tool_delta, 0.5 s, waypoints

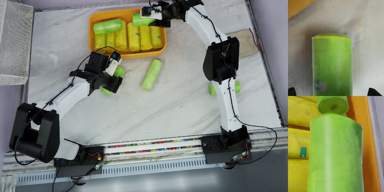R 18 803 610, -70 68 24, -7 -39 92, 40. L -147 857 346, 23 90 37, 86 -1 -51, 77. Camera 909, -1 95 30, 100 1 0

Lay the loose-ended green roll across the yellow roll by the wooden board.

R485491522499500500460 L486499530502501500501
